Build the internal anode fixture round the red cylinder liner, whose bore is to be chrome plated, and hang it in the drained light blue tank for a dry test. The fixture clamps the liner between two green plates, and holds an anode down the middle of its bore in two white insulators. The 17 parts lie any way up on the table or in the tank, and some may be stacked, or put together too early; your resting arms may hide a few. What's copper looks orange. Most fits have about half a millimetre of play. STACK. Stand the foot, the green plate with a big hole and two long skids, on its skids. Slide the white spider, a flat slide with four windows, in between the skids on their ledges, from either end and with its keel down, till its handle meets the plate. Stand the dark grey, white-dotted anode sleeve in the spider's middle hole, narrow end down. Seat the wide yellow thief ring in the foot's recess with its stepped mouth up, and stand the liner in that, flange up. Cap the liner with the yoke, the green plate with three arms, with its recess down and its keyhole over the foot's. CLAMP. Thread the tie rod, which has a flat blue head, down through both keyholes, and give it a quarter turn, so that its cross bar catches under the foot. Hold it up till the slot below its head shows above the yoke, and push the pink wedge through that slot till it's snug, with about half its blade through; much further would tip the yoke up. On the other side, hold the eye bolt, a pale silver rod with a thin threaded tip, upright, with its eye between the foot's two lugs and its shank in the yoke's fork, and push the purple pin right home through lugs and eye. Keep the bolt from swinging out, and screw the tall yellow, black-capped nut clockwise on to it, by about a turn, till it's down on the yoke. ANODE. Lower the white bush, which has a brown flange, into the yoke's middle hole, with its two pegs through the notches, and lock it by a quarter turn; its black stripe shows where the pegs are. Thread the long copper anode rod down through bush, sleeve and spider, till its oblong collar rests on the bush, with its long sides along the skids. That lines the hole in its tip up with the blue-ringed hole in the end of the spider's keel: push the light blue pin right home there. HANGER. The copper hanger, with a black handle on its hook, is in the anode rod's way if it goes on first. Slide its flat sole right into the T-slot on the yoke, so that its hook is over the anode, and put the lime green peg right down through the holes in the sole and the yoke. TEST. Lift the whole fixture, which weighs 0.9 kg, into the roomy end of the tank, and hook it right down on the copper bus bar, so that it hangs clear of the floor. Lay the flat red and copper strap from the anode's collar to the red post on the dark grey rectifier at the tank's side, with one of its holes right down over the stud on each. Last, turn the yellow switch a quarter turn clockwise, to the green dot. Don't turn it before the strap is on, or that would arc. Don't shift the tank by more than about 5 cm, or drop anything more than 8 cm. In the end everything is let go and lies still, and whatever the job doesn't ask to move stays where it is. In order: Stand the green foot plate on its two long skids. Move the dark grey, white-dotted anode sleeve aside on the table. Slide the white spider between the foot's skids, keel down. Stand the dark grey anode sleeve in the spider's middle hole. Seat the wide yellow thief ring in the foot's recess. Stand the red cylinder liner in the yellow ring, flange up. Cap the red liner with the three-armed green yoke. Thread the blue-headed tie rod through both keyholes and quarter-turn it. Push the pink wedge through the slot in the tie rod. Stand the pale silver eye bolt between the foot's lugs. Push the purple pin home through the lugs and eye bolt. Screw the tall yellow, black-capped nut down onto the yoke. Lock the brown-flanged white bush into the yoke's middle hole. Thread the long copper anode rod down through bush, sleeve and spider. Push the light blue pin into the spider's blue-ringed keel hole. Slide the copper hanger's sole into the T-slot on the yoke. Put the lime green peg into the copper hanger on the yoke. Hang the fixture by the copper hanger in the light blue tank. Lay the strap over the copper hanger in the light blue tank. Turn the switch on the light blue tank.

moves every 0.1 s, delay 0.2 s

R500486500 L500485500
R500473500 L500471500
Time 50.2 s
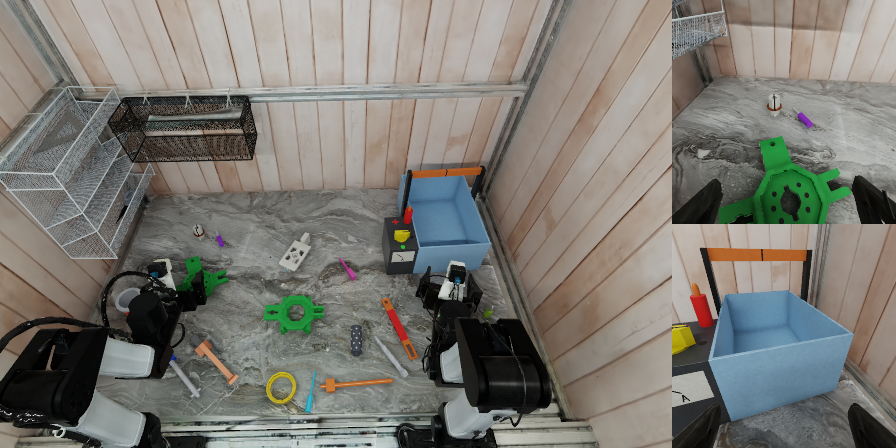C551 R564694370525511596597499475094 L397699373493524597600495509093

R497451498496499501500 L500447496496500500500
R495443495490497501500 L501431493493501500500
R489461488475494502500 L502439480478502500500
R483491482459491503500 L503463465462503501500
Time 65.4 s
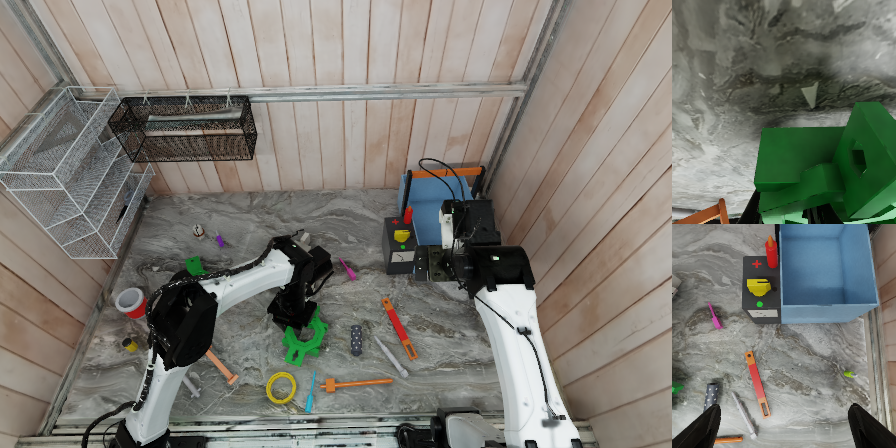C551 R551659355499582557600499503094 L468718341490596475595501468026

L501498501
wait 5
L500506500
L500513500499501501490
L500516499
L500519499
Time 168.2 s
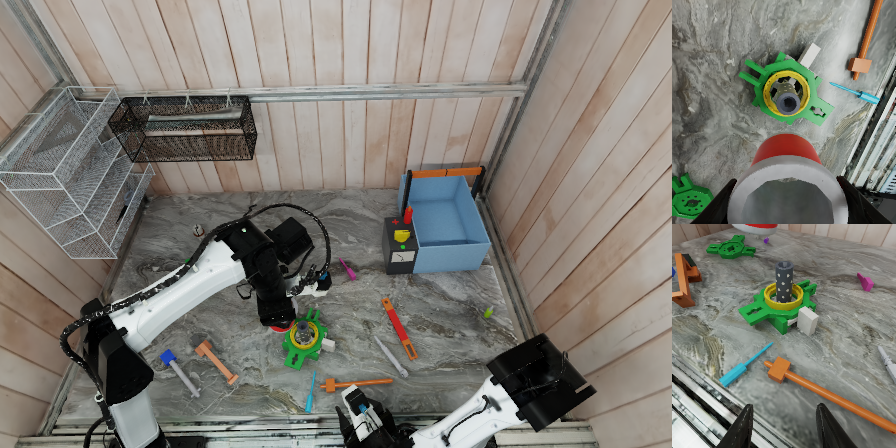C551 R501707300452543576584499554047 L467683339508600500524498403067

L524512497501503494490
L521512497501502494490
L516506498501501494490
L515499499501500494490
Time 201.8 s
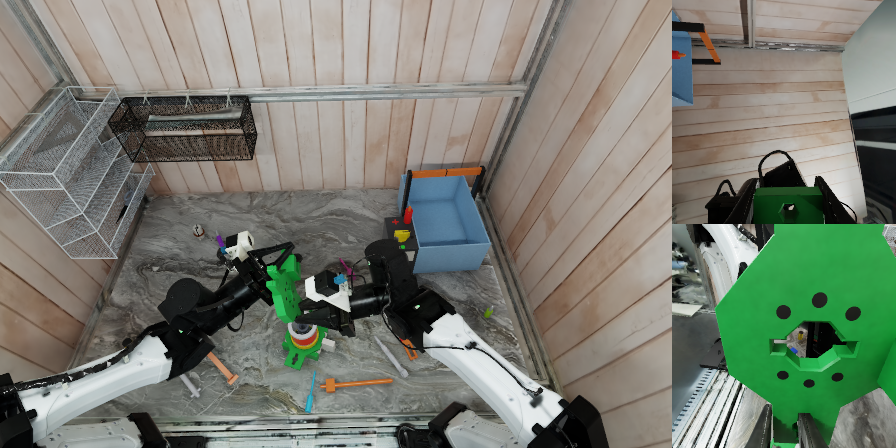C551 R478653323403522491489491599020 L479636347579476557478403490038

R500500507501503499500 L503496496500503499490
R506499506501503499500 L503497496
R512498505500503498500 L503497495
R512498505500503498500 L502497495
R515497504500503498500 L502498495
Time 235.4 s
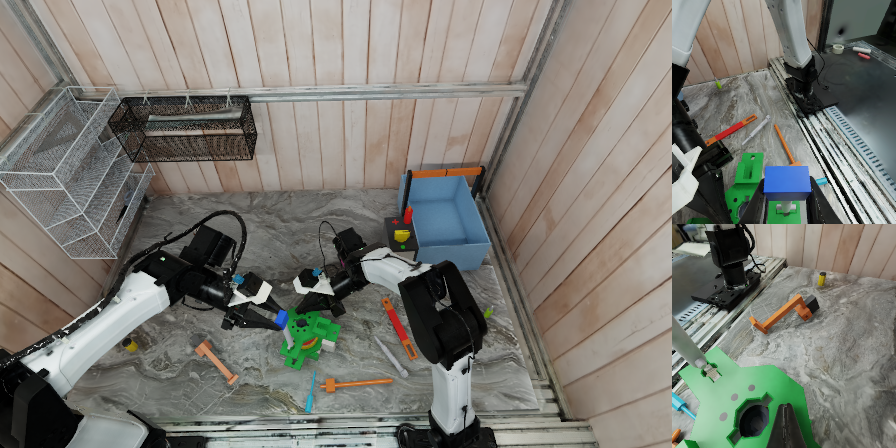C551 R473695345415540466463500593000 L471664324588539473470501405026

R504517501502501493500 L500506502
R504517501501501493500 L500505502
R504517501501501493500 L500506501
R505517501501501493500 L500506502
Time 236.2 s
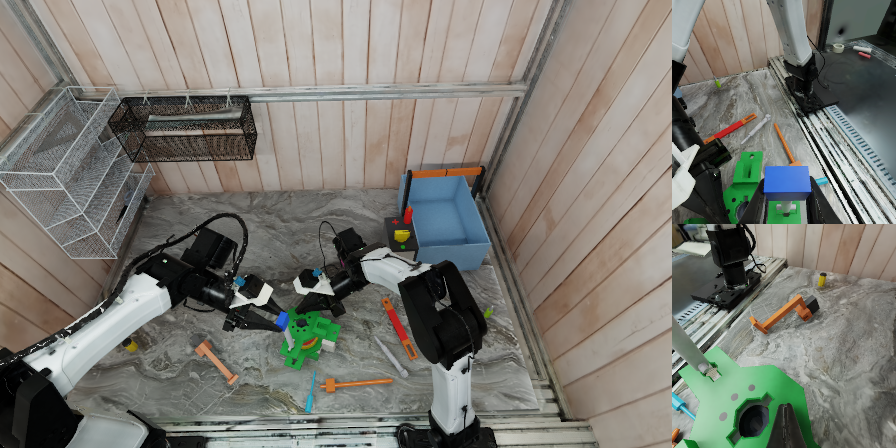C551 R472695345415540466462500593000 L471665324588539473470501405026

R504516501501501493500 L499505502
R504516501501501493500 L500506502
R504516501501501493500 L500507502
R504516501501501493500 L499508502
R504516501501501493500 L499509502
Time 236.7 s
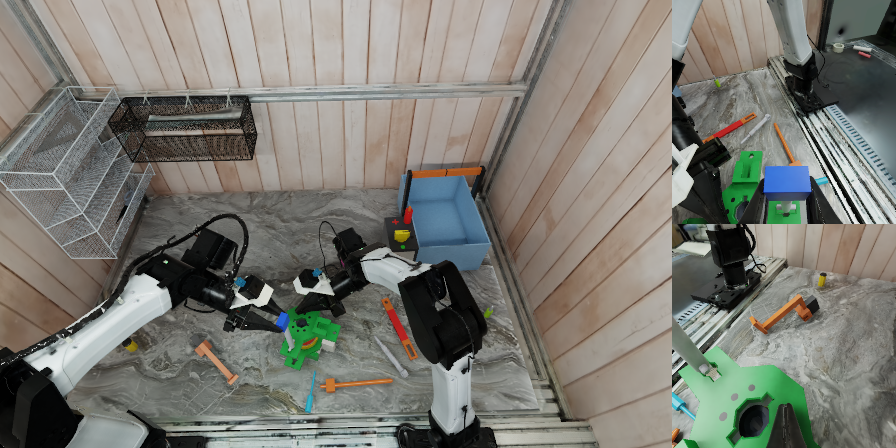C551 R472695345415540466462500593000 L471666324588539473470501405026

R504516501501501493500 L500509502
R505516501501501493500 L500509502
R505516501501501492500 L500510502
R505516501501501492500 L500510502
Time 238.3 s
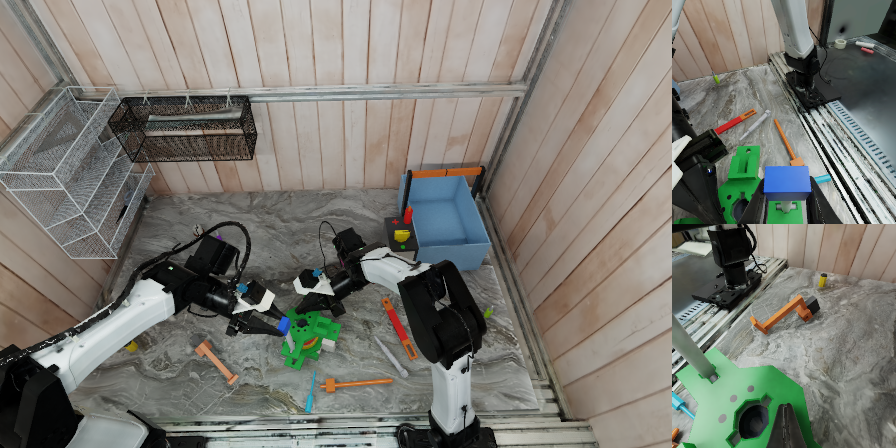C551 R472695345415539465462499592000 L471671324588539474471502404026

R505516501501502492500 L499516502
R505516501501502492500 L500516502
R505516501501502492500 L499512501
R505516501501502492500 L499511501
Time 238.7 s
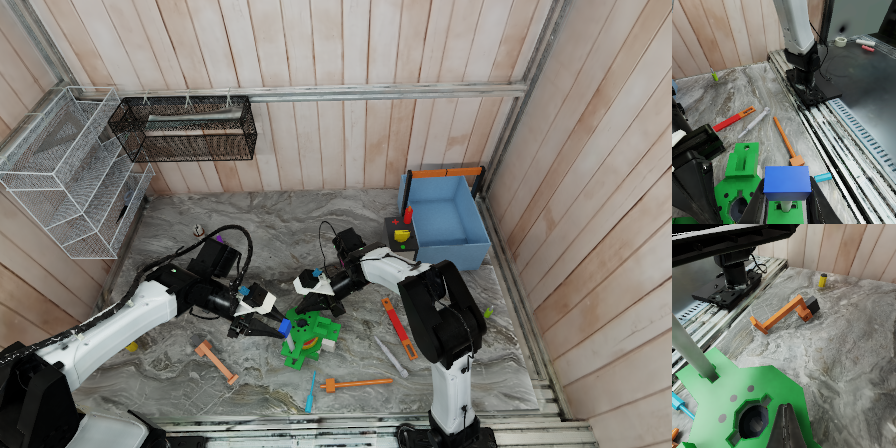C551 R472695345415539465462499592000 L471674324588539473470501404026

R505516501501502492500 L499512501
R505516501501502492500 L499513501
R505516501501502492500 L500514502
R505516501501502492500 L500514502
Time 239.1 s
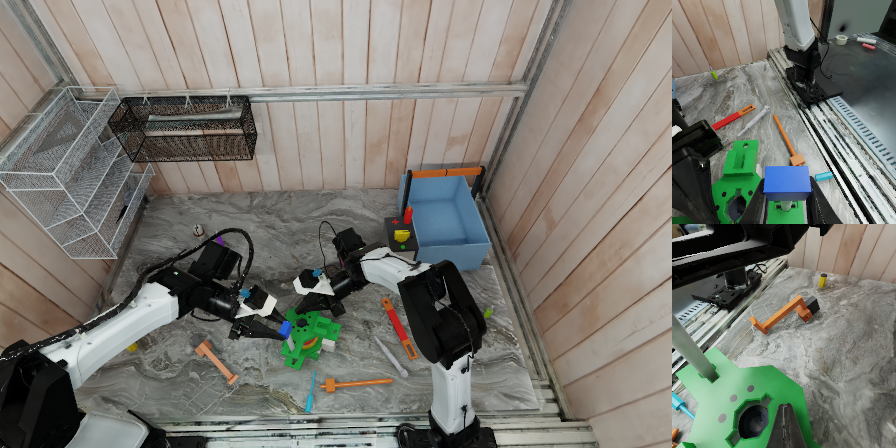C551 R472695345415539465462499592000 L471676324588539474470502404026

R505516501501502492500 L500513502
R505516501501502492500 L499513501
R505516501501502492500 L499513501
R505516501501502492500 L499513501
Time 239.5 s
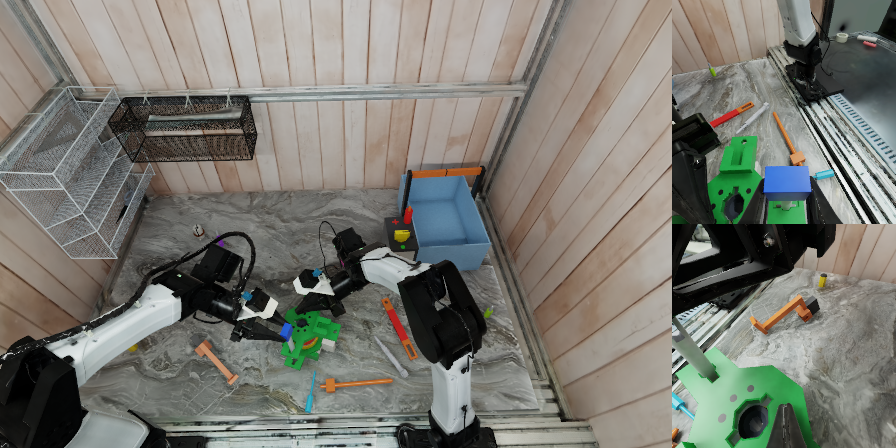C551 R472695345415539465462499592000 L472678324588539473470501404026

R505516501500502492500 L499514501
R505516501500502492500 L500514501
R505516501501502492500 L500514501
R505516501501502492500 L499512501
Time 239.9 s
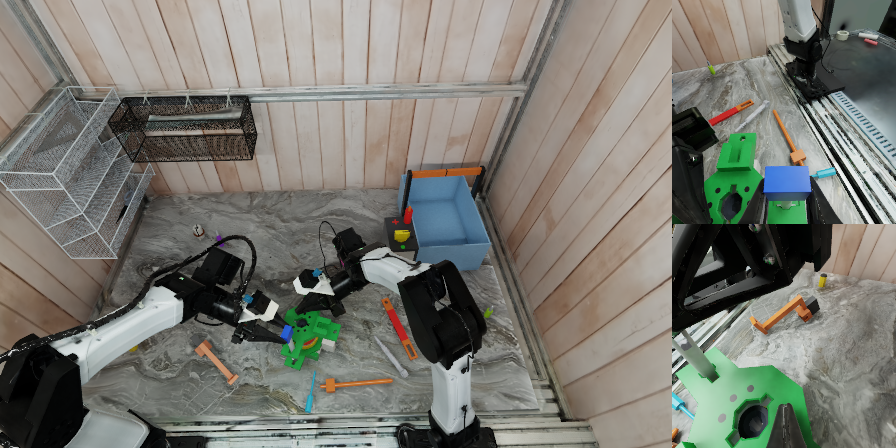C551 R472695345415539465462499592000 L471681324588539474470502404026

R505516501500502492500 L499511501
R505516501500502492500 L499510501
R505516501500502492500 L499510501
R505516501500502492500 L499510501
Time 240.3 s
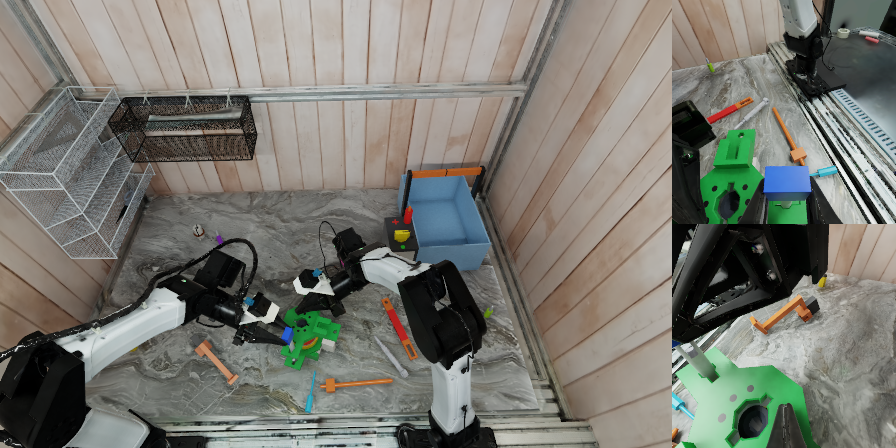C551 R472695345415539465462499592000 L471683324588539474470502404026

R505516501500502492500 L499510501
R505516501500502492500 L499511501
R505516501501502492500 L499511501
R505516501500502492500 L499510501
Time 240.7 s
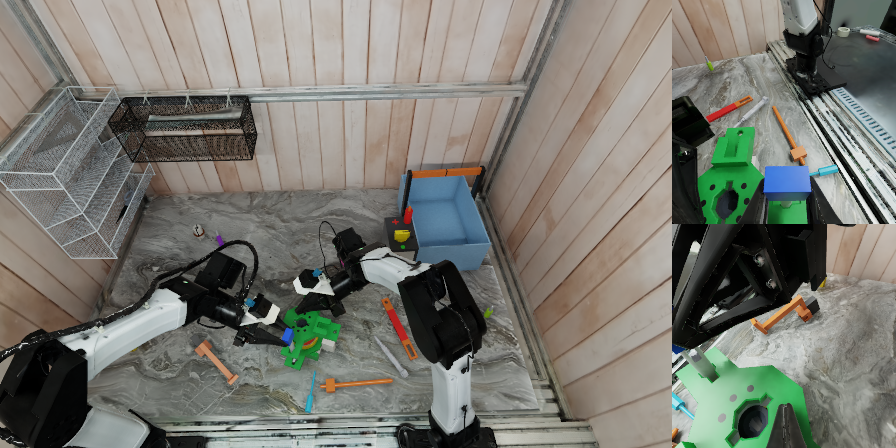C551 R472695345415539465462499592000 L472685324588539473470502404026

R505516501500502492500 L499510501
R505516501500502492500 L499511501
R505516501500502492500 L499512501
R505516501500502492500 L499513501
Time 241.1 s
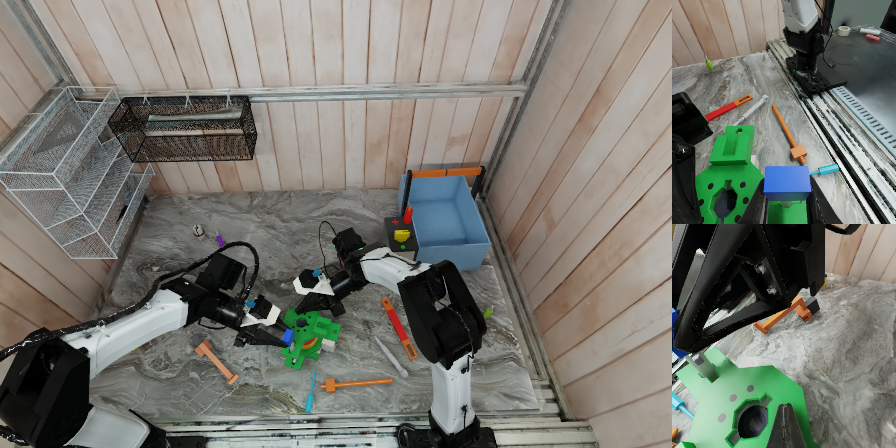C551 R472695345415539465462499592000 L471686324588539474471502404026

R505516501500502492500 L500513501
R505516501500502492500 L500514501
R505516501500502492500 L500515501
R505516501500502492500 L500514501
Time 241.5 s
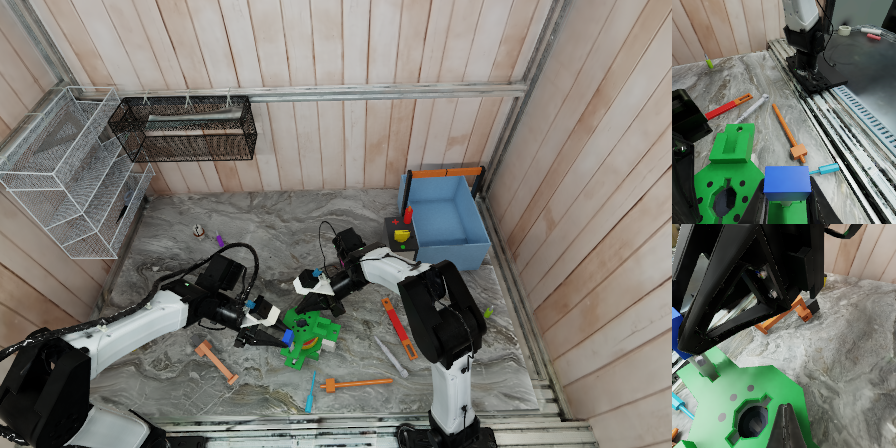C551 R472695345415539465462499592000 L471686324588539474471501404026

R505516501501502492500 L500514501
R505516501500502492500 L500511501
R505516501500502492500 L499510501
R505516501500502492500 L499509501
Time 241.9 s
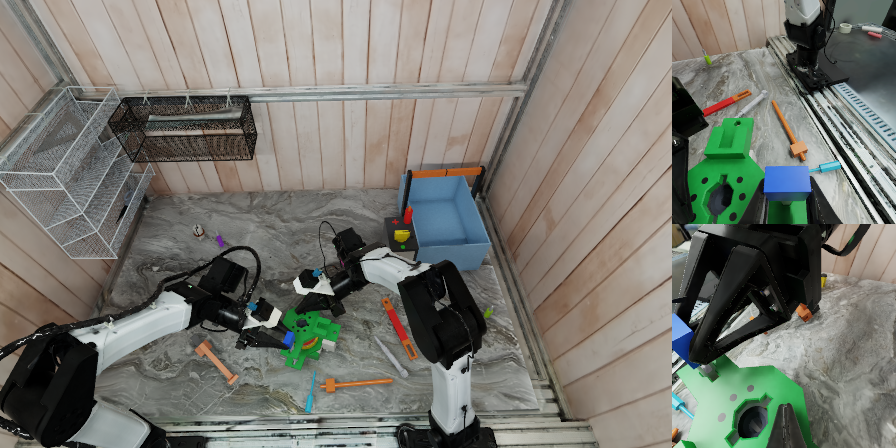C551 R472695345415539465462499592000 L471689324588540474471500404026

R505516501500502492500 L500510500
R505516501500502492500 L500509500
R505516501500502492500 L499509501
R505516501500502492500 L499507501
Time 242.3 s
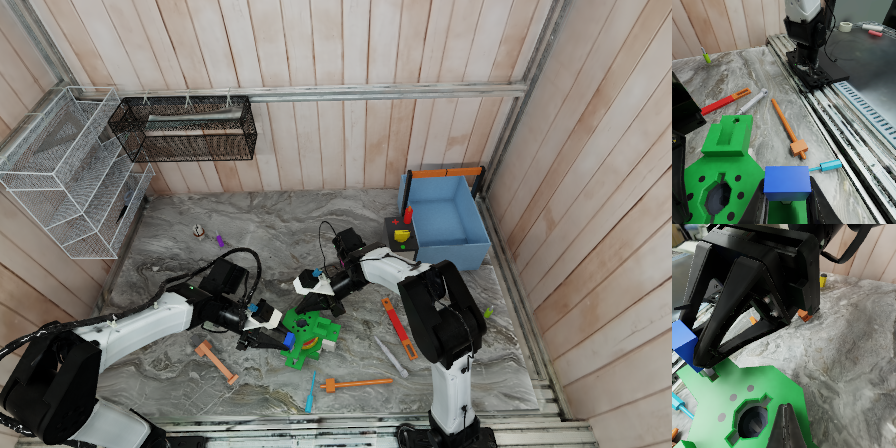C551 R472695345415539465462499592000 L471691324588540474471501404026

R505516501500502492500 L499506501
R505516501500502492500 L499505500
R505516501500502492500 L499505501
R505516501500502492500 L499505501
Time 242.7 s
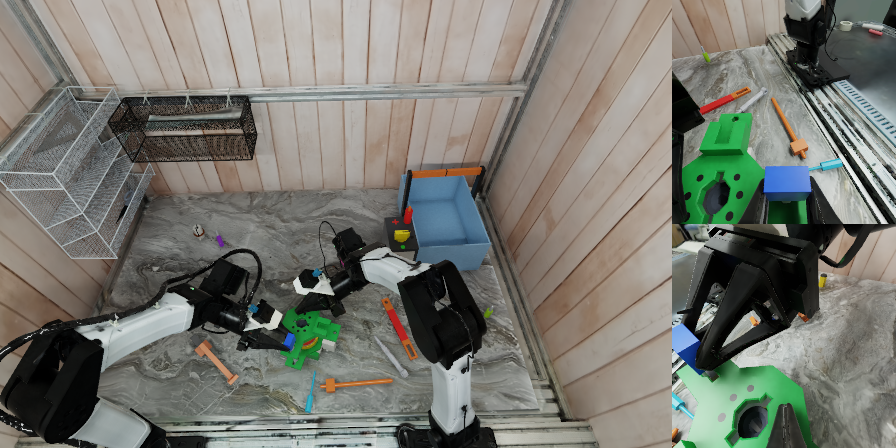C551 R472695345415539465462499592000 L471692324588540473471501404026

R505516501500502492500 L500504500
R505516501500502492500 L500503500
R505516501500502492500
R505516501500502492500
R505516501500502492500 L500502500500493501490
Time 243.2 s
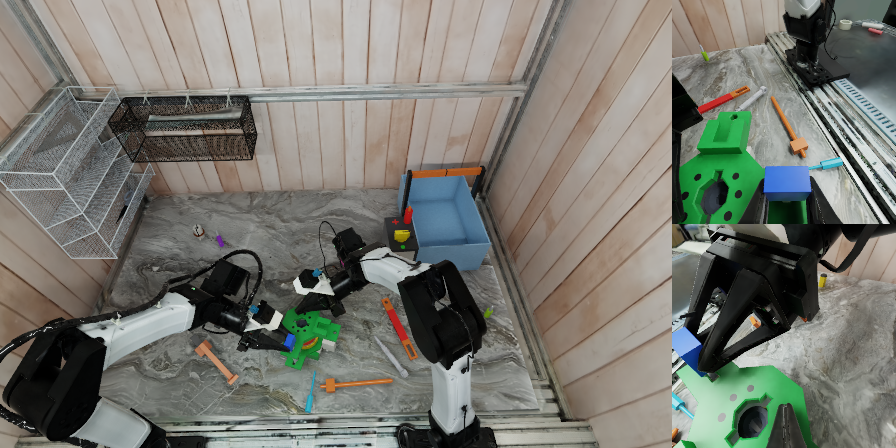C551 R472695345415539465462499592000 L471692324588540473470500404026

R505516501500502492500 L500502500499486501490
R505516501500502492500 L500499501499481500490
R505517501501502492500 L501497502498478501490
R506517503501502492500 L502497504496476501490
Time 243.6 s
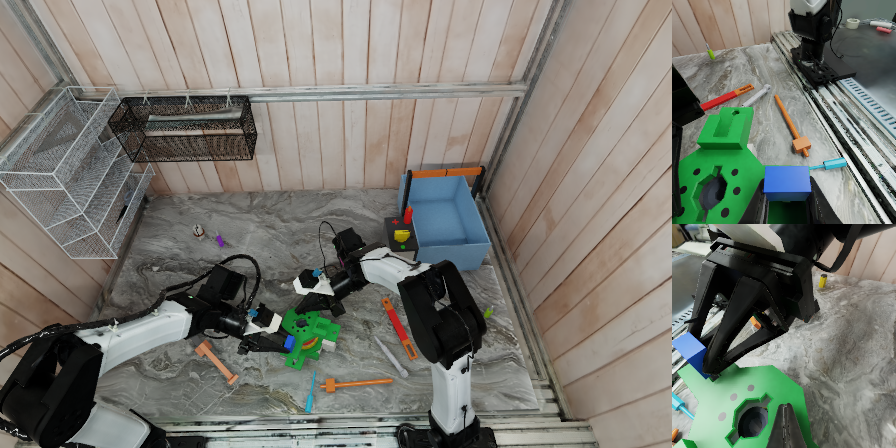C551 R472695344415539465462499592000 L471694324590539479476502403025

R506517503501502492500 L502496505496475501490
R506517503501502492500 L501497505496475500490
R506517503501502492500 L501497505496475500490
R506517503501502492500 L501497505496475499490
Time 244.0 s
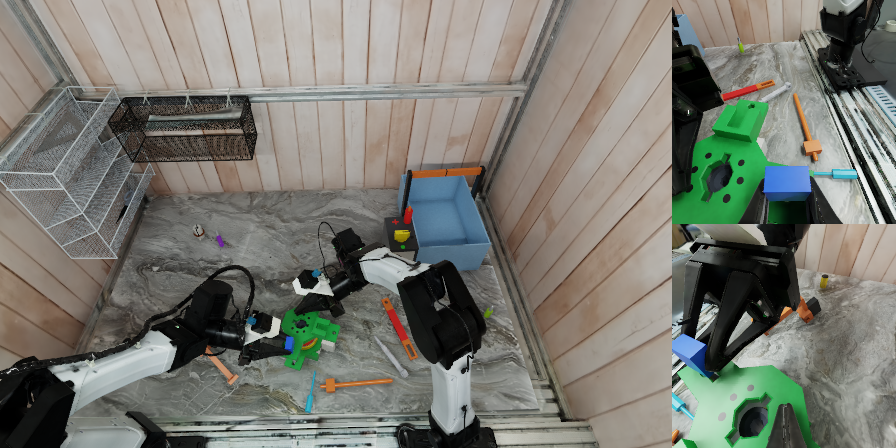C551 R472695344415539465461499592000 L471694324592540499498503400025

R506517503501502492500 L500497505496474499490
R506517503501502492500 L500497505496474499490
R506516503501502492500 L499497505496474498490
R506516503501502492500 L499497505497474498490
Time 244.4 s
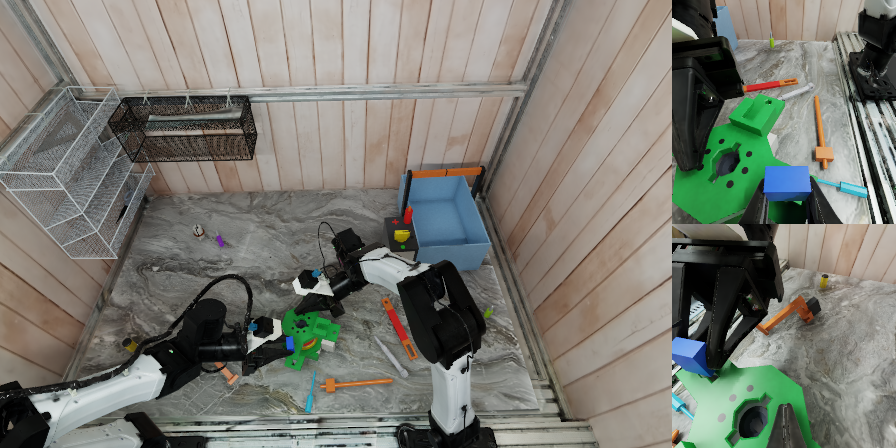C551 R472695344415539465461499592000 L472694324589541520520503402026

R506516503501502492500 L498498506497474498490
R506516503501502492500 L498498506497474497490
R506516503501502492500 L497498506497474497490
R506516503501502492500 L497498506497474497490
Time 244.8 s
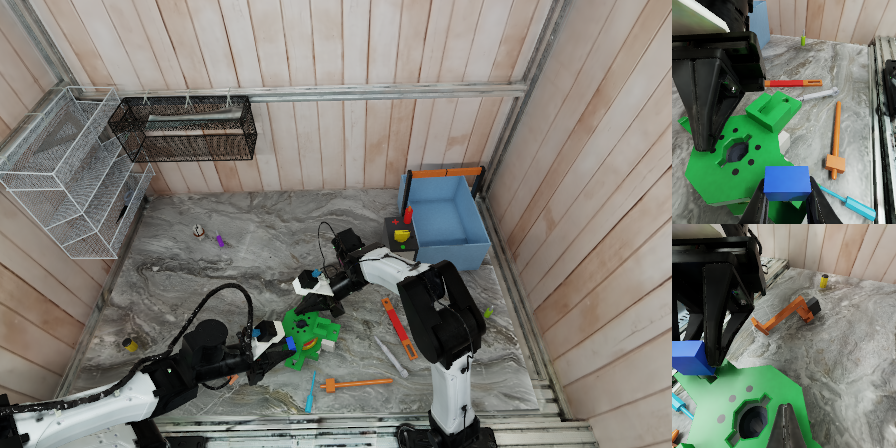C551 R472695344415539465461499592000 L472694324582541539542503409026

R506516503501502492500 L496498506497473496490
R506516503501502492500 L495497506497473496490
R506516503501502492500 L495497506497473496490
R506516503501502492500 L496497506497473496490
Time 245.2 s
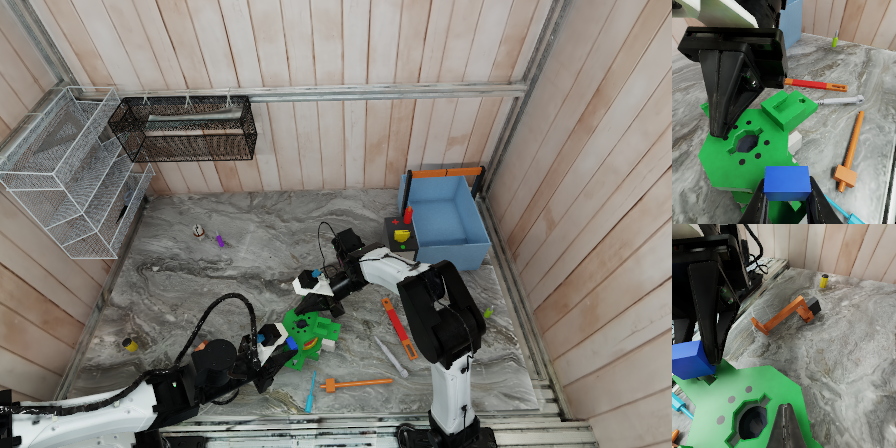C551 R472695344415539465461499592000 L472694324571541557561504421026

R506516503501502492500 L496497506498473497490
R506516503501502492500 L496497506498473497490
R506516503501502492500 L495497506498473496490
R506516503501502492500 L495497506498472496490
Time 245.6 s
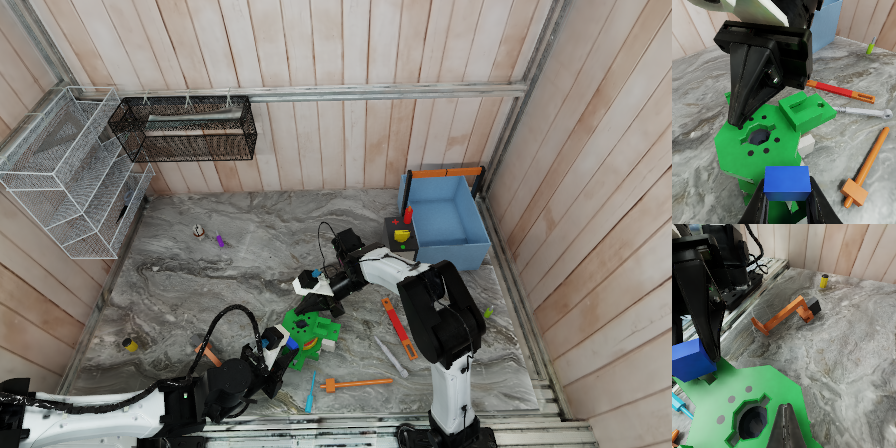C551 R472695344415539465461499592000 L473694324557540572577504436026

R506516503501502492500 L494496506498472495490
R506516503501502492500 L494493505498474495490
R506516503501502492500 L493490505499477495490
R506516502501502492500 L494490504499483495490
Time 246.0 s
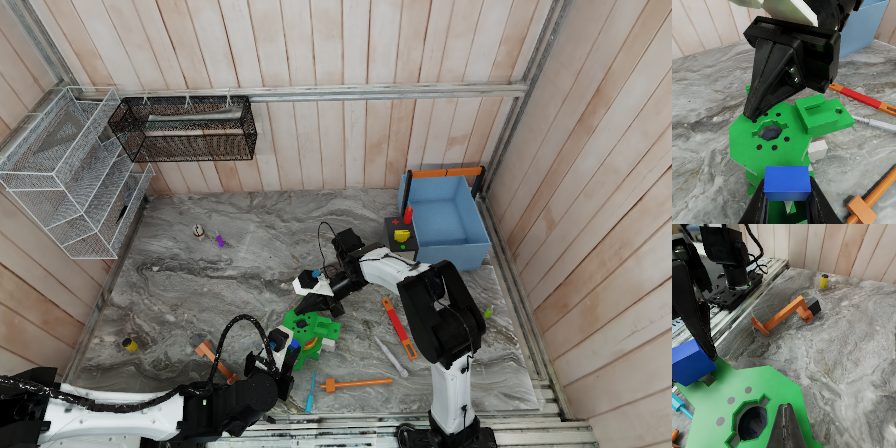C551 R472695344415539465461499592000 L473694325539541582589505455026

R506516502500502492500 L494490503500489495490
R507516502500502492500 L495491502501492495490
R507516502500502492500 L496491502502495497490
R506516502500502492500 L497490502502496498490
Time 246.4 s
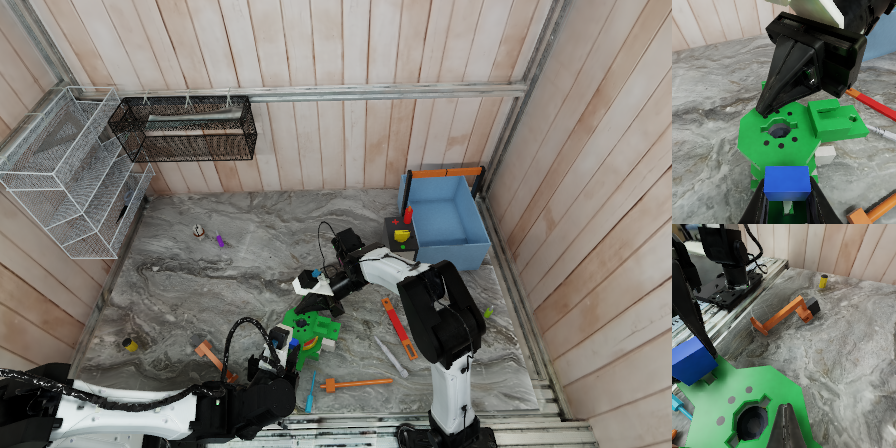C551 R472695344415539465461498592000 L472694325529542586594502467026

R506516501500502492500 L498491502502496498490
R506516502500502492500 L498491502502496498490
R507516502500502492500 L499491502502497498490
R507516502500502492500 L499492502502498498490
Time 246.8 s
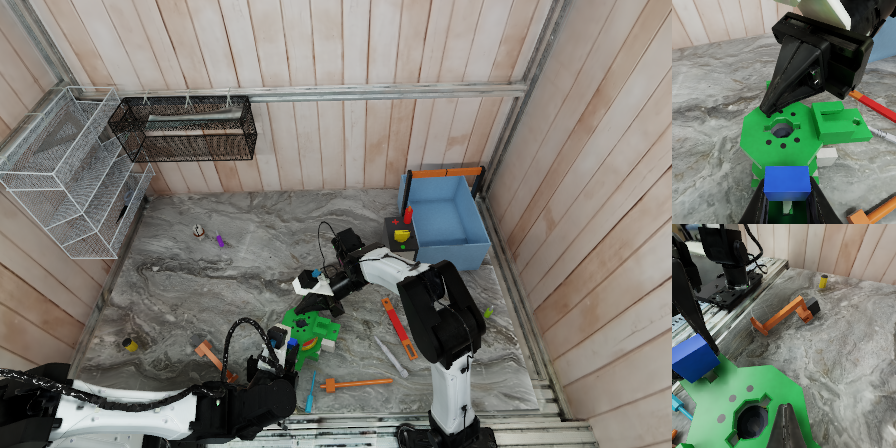C551 R472695344415539465461498592000 L472693325528542586595501469026

R506516502500502492500 L500494502
R506516502500502492500 L500495502
R506516502500502492500 L500495502
R506516502500502492500 L500495502
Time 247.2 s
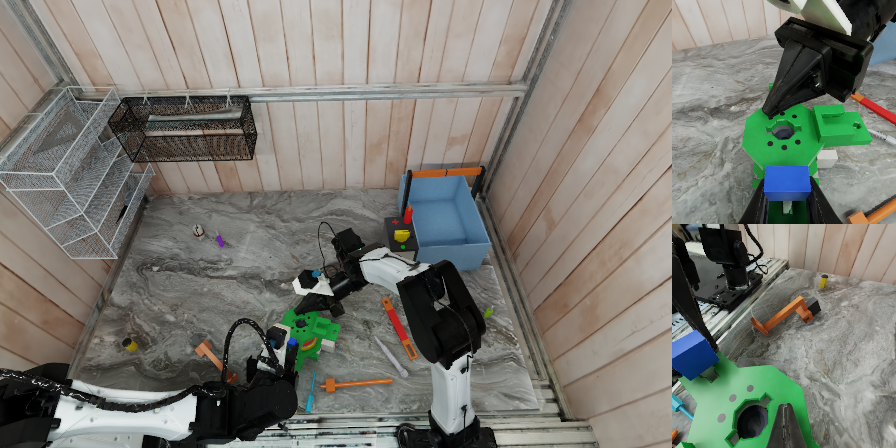C551 R472695344415539465461499592000 L472693325527541587595501470026

R506516502501502492500 L500496502
R506516502501502492500 L500496501
R506516502501502492500 L501497501
R506516502501502492500 L501498500
R507516502501502492500
R507516502501502492500
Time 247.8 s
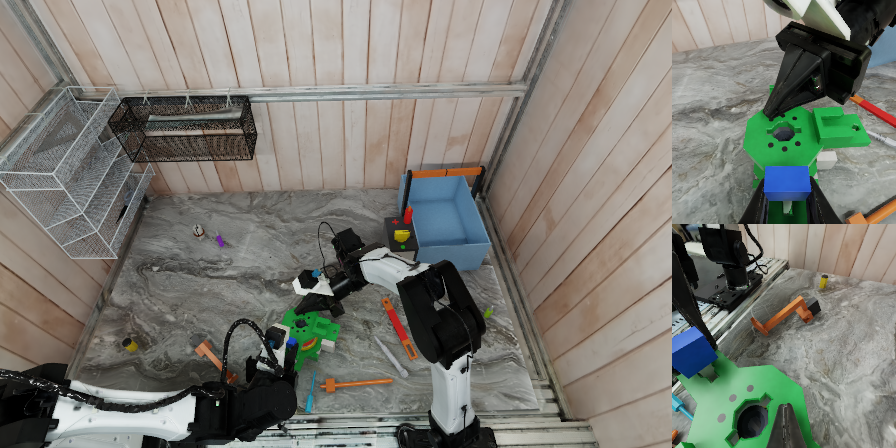C551 R472695344415539465461499592000 L471692325527541587596501470026

R507516502501502492500
R506516502500502491500
R506516502500502491500
R506516502500502492500
R507516502501502492500
R507516502501502492500
R506516502500502492500 L500498500
R506516502500502491500 L499497500
R506516502500502491500 L499497500
R507516502501502492500 L499498500
R507516503501502492500
R507516502501502492500
R506516502500502492500
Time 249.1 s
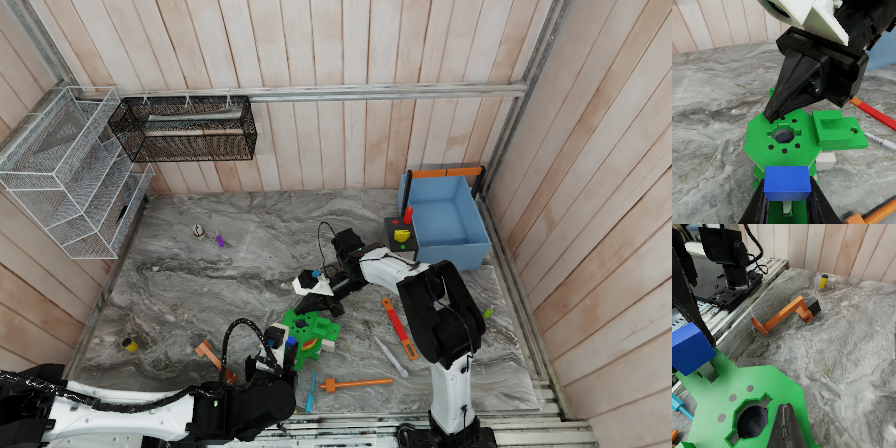C551 R472695344415539465461499592000 L471691325527540588596500470026

R506516502500502492500
R506516502501502492500
R506516502500502492500
R505507502501502493500
R504497502501502494500
R503489501501501496500
R502480501501501497500
R500471501501500500500
R498462502502500503500
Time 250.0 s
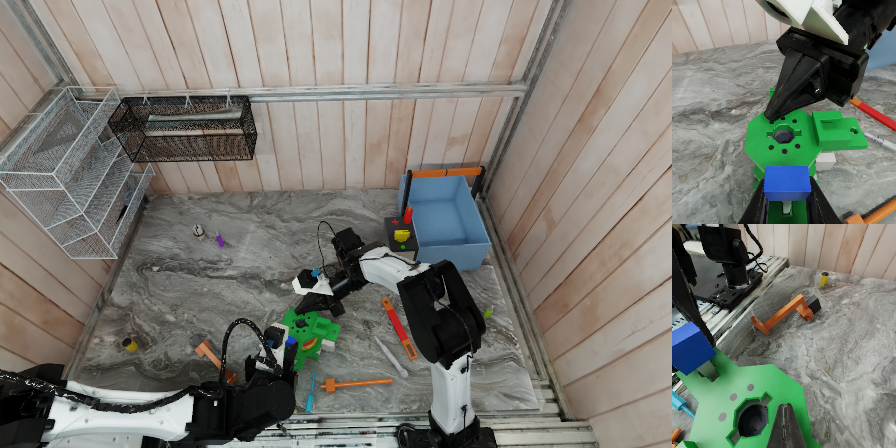C551 R472695344416541465462501592000 L471691325527540588596500470026

R498465502503500504500
R499470500503500504500
R499474498503500504500
R499474499503500505500
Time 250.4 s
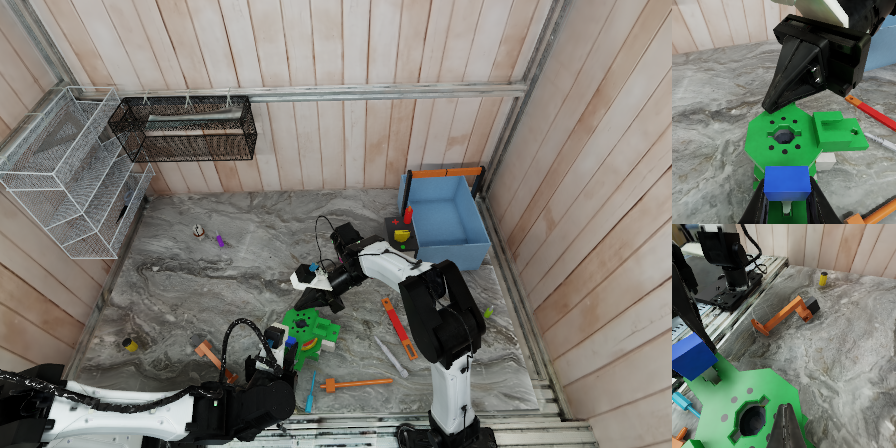C551 R472692345417542464462503592000 L471691325527540588596500470026

R499474500504500505500
R499474500504500505500
R499477500504500505500
R498483500502500504500
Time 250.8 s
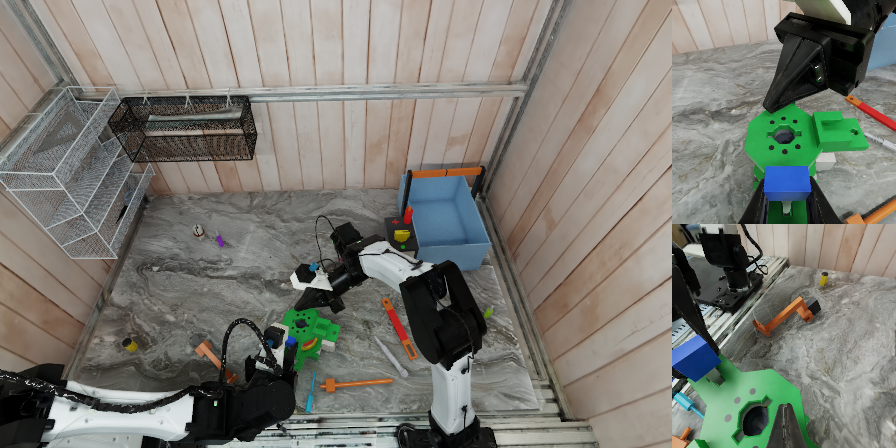C551 R472691345416542464462502592000 L471691325527540588596500470026

R498492500
R499498500
hold
hold
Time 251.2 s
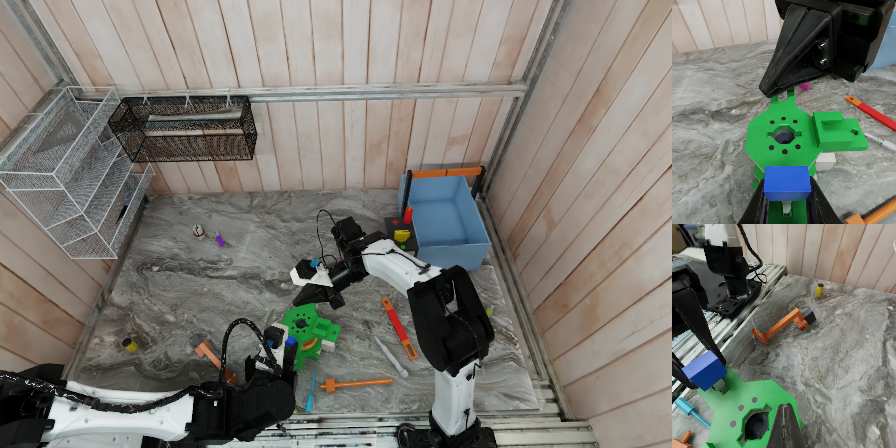C551 R472685345415540466462498593000 L471691325527540588596500470026

R500502501
R500502501
R500502501
R500503501
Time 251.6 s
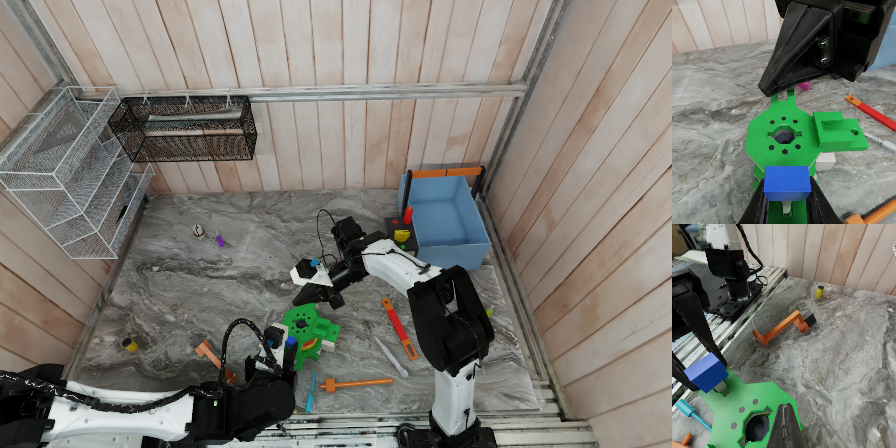C551 R472685345415539466462498592000 L471691325527540588596500470026

R500503500
R500503501
R500503500
R500503500
R500503500
R500503500
R500503500
R500503500
R500503500
R500502500
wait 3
R500489501500499499536
R499478501499499499536
R502461507501504495523
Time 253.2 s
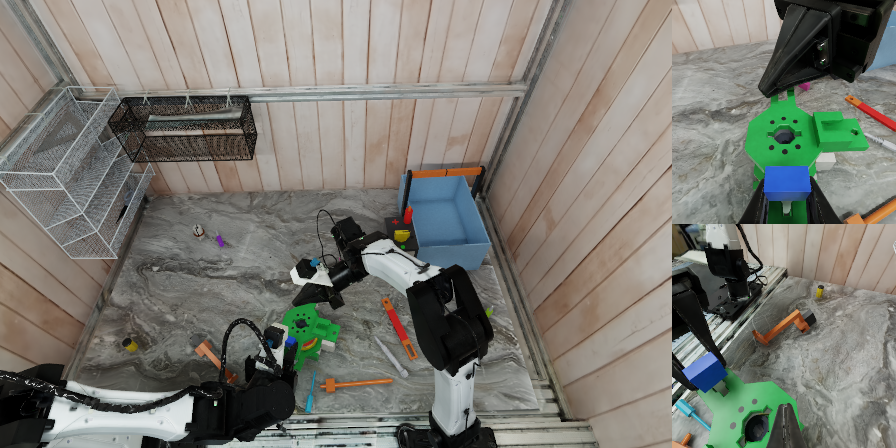C551 R472685345415539465462499592007 L471691325527540588596499470026

R507451511502509491500
R514472520502518484500
R521492529503526480500
R524512535503532479500
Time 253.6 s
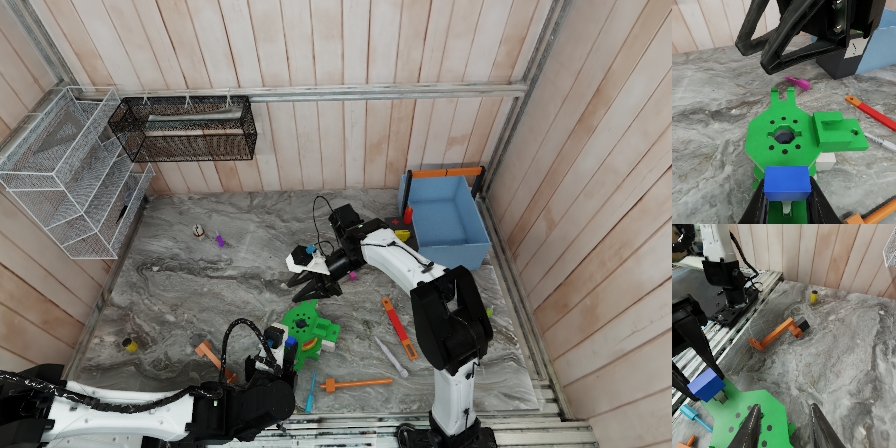C551 R471676348415542468465500594036 L471691325527540588596499470026

R525525542504535481500
R525525546505536484500
R524519549508536487500
R526508552510538491500
